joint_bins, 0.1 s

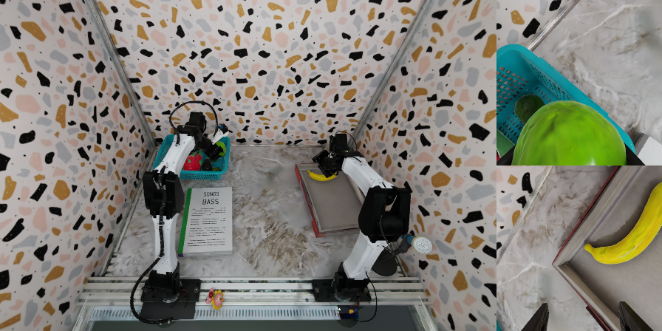R joints 0 106 86 -35 -3 51, 481 -297 144, 57 5 -82, -62 -63 -47, 61. L joints -7 128 125 -55 22 38, 538 175 177, 44 -43 -79, -76 -64 -7, 68. Camera -136 54 862, 65 -2 -76, 0 -100 2

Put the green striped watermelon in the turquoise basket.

128 138 142 115 139 135 148 129 129 123 136 126 139 158
